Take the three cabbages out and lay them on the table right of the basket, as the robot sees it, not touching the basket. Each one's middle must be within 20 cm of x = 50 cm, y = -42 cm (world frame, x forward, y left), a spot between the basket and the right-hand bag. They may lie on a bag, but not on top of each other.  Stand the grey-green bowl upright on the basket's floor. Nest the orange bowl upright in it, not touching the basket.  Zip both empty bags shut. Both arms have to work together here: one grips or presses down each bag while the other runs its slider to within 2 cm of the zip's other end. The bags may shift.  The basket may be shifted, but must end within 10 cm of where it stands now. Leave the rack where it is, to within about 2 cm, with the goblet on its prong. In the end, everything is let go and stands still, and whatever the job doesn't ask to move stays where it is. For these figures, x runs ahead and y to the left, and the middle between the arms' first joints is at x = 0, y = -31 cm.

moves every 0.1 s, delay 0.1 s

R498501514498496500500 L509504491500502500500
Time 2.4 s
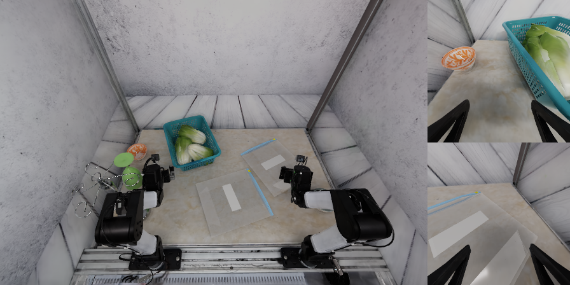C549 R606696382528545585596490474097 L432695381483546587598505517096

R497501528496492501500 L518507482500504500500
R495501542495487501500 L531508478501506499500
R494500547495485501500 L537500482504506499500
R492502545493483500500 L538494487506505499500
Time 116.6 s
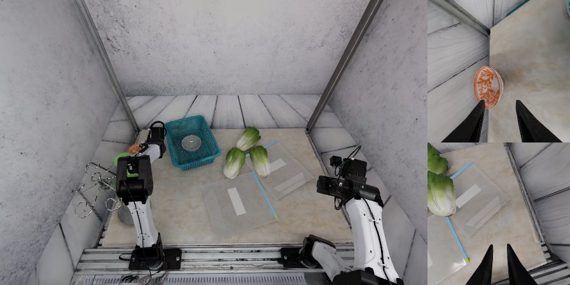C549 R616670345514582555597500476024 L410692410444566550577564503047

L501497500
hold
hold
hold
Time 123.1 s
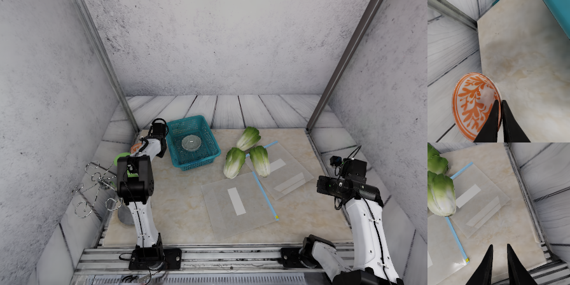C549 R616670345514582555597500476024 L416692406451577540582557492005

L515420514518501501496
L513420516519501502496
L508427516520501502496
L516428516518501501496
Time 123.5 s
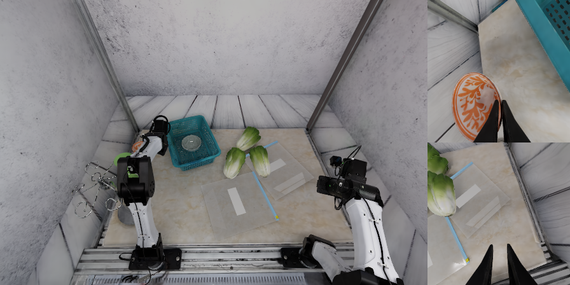C549 R616670345514582555597500476024 L419687406452577541583556492004

L515431516518501501496
L514431517519501502496
L521430518518501501496
L529426517517501500496
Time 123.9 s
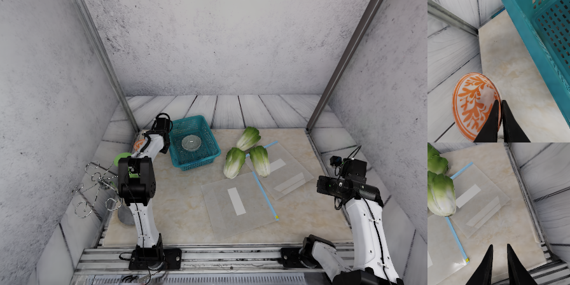C549 R616670345514582555597500476024 L424683407453578542583554491004

L525427518518501500496
L518437516517500501496
L521449513514499500496
L530449516513500499496
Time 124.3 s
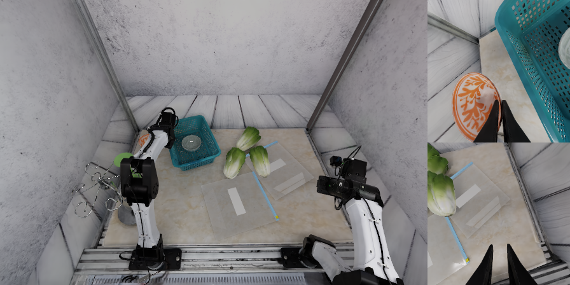C549 R616670345514582555597500476024 L430678408456578545584553492004

L540445522515501499496
L535449520515501500496
L534455518513500499496
L532459518512499499496
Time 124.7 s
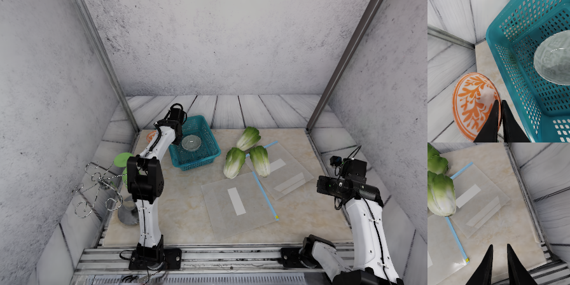C549 R616670345514582555597500476024 L443674412460578548586550490004

L537460522513499499496
L531460517513499500496
L533462516514500499496
L533463518514499499496
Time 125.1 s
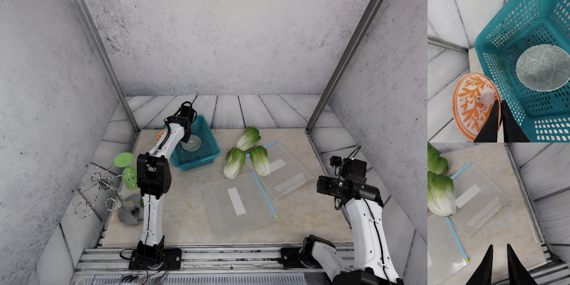C549 R616670345514582555597500476024 L454675417463580548588547490004

L537463522516499498496
L531463520516499498496
L532468518516500498496
L531470519516499497496
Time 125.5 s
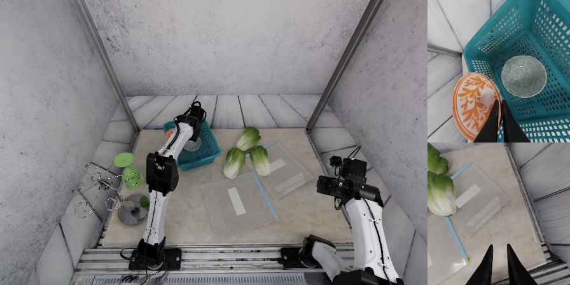C549 R616670345514582555597500476024 L464677420466580550589545490004

L536471525518499496496
L531468522517500497496
L527472519515500497496
L521473518514500497496
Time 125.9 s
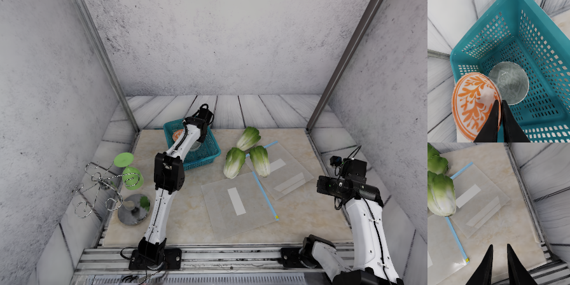C549 R616670345514582555597500476024 L473684424468580551590542490004

L518473519514500497496
L518473518514500497496
L519471517514501497496
L519466517515501496496
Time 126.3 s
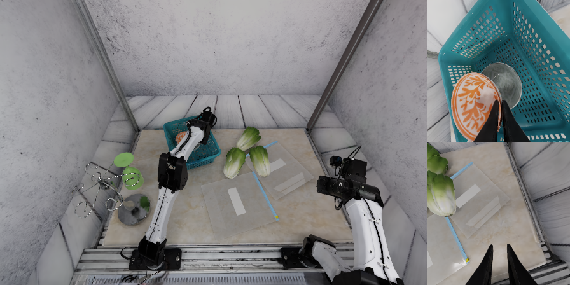C549 R616670345514582555597500476024 L475688425468580550590542490004

L517467517514501496496
L515470516513501497496
L515473515512501497496
L513474513511501497496
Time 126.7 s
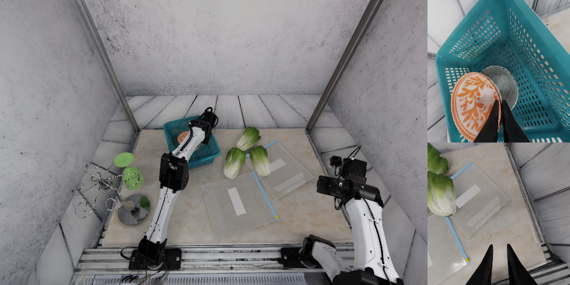C549 R616670345514582555597500476024 L477690426469580551591541490004

L512471513511501497496
L511468514511501497496
L510465513512501497496
L509464512511501498496
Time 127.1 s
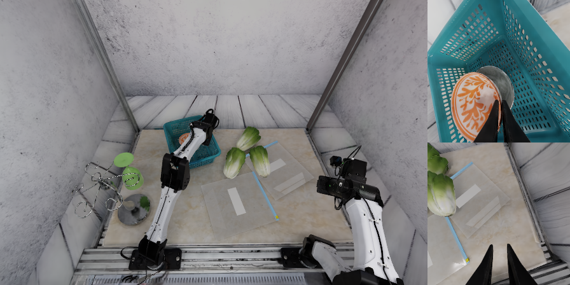C549 R616670345514582555597500476024 L478693427470581550591540490004

L508462511512501498496
L508461511512501498496
L508461511512501498496
L508461511512501498496
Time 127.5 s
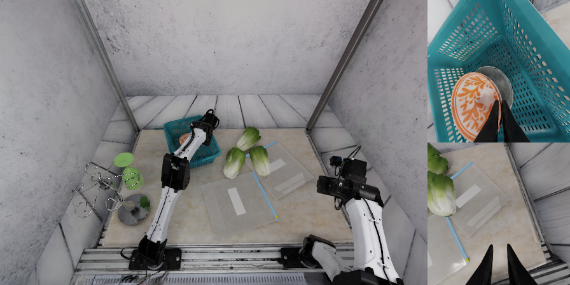C549 R616670345514582555597500476024 L478692427470581551591540490004

L507462511512501498496
L507463510511501499496
L504467508510500499496
L500470505508500500496
L497478503505499500496
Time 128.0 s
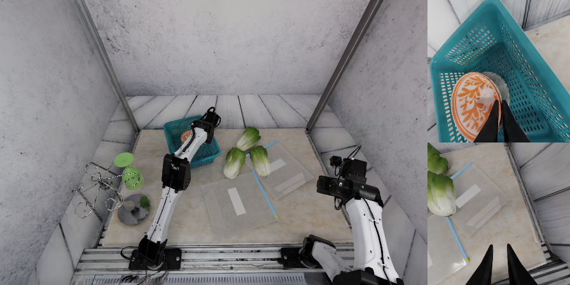C549 R616670345514582555597500476024 L481686429472577557592539492004

L496489501
L497502500
L497510498497500502496
L497511497496500502496
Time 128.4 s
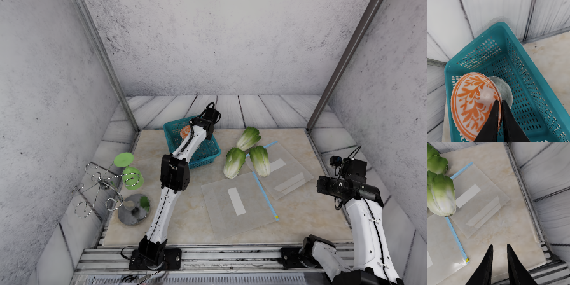C549 R616670345514582555597500476024 L480681430472575560592539494004

L498511497497500501496
L498510498497500501496
L499510498
L499507499
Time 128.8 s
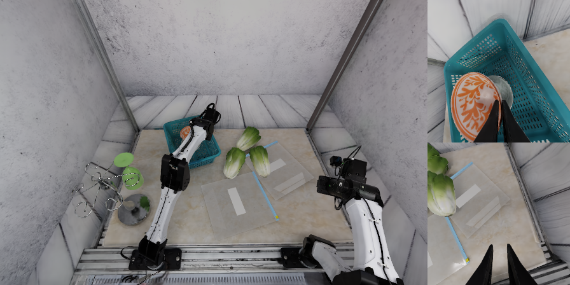C549 R616670345514582555597500476024 L480682429472575559592540494004

L500506500
L500506500
L500505500
L500504500
L500504500
L501504500
L500510499499501500496
L500516499499502499496
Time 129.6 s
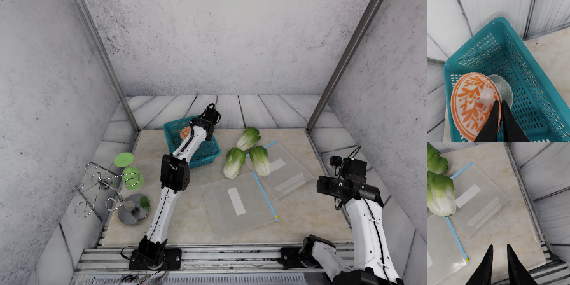C549 R616670345514582555597500476024 L480685429471576557591540492004

L499522499499502499496
L502510501502503496496
L504493507506503494496
L504486508507502493496
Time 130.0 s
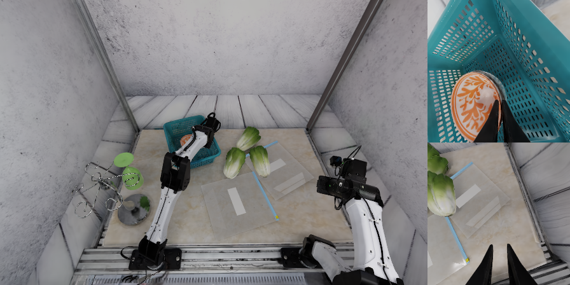C549 R616670345514582555597500476024 L479697427470579554590542488004

L502488506506501494496
L501491504504501495496
L502492502504501495496
L502492501503501496496
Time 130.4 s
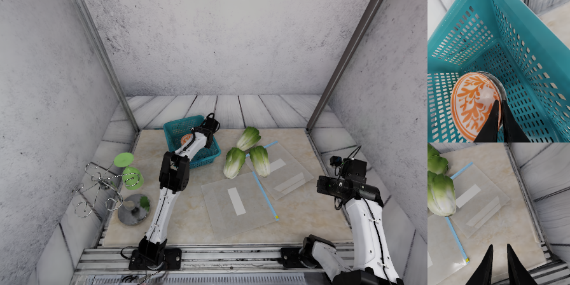C549 R616670345514582555597500476024 L479697428472577557590541489004

L502495500502501496496
L502498500501501496496
L502499500501500496496
L501499499500500496496
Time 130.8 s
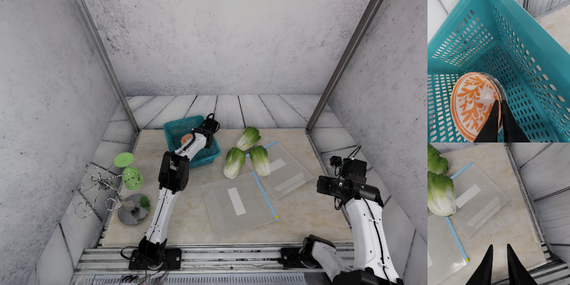C549 R616670345514582555597500476024 L480697429472576558591541489004

L501499499500500496496
L502499499500500496496
L502499499500500496496
L501499499500500496496
L502499499500500496496
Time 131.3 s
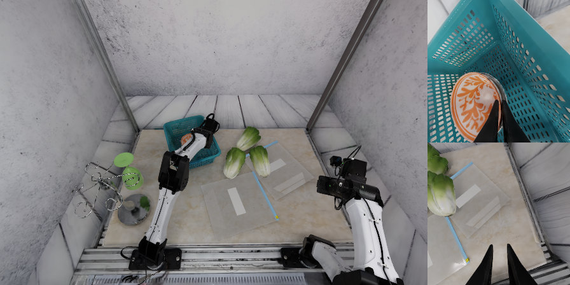C549 R616670345514582555597500476024 L480697429472576559591541490004

L502499499499500496496
L501499499499500497496
hold
hold
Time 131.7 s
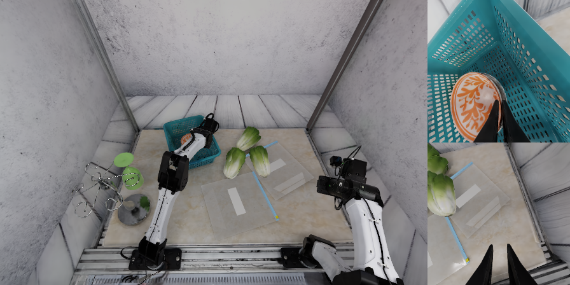C549 R616670345514582555597500476024 L479697429474576559592539490004

hold
L501500498
hold
hold
hold
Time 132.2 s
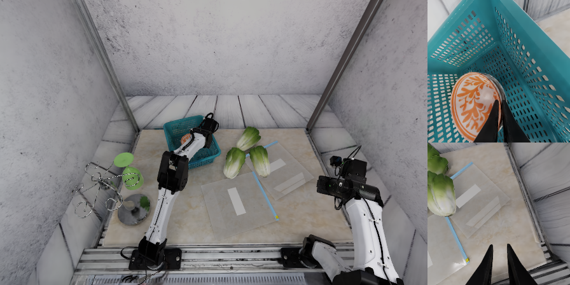C549 R616670345514582555597500476024 L480697429475577559592538490004

hold
L500500499499500501514
L500500499499500501505
hold
L500499502
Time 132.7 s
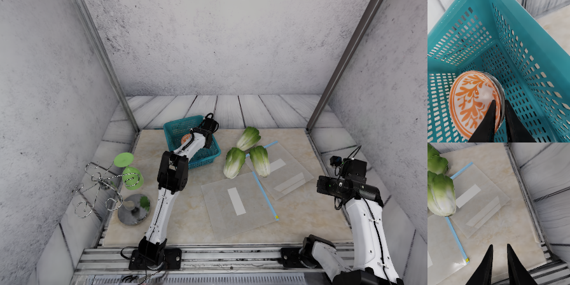C549 R616670345514582555597500476024 L480697428475578557592537489008

L500499503
L500499503
L500500503
L499499502501500501511
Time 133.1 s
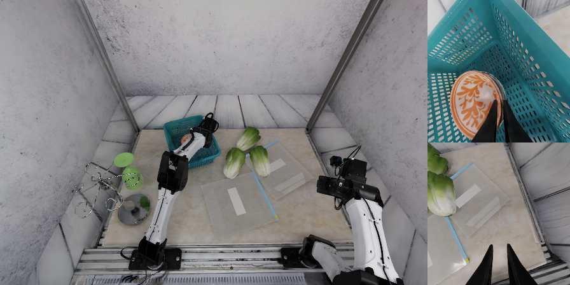C549 R616670345514582555597500476024 L480697428475578558592537489010

L499498502501500501511
L503490501501500501512
L507480500501500501506
L508474499
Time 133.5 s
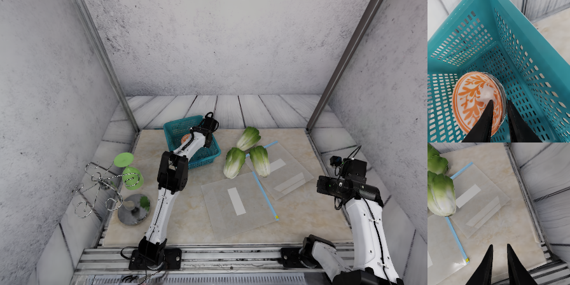C549 R616670345514582555597500476024 L480693429476577559592537490023

L509478495501500501500
L508476483
L506469474497500502500
L495453464498500502500
